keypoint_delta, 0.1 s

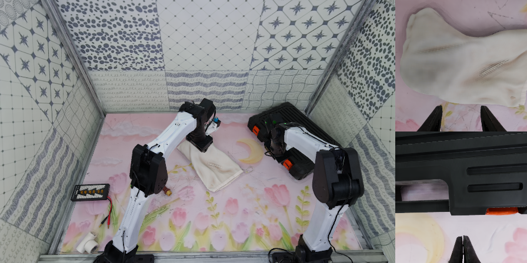R 349 806 531, 25 94 21, 45 8 -89, 0. L 15 761 550, 10 99 14, 70 3 -72, 45. Camera 883, 0 77 64, 100 0 0

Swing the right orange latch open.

R513490483506501493507499493 L506497499504499492503499504
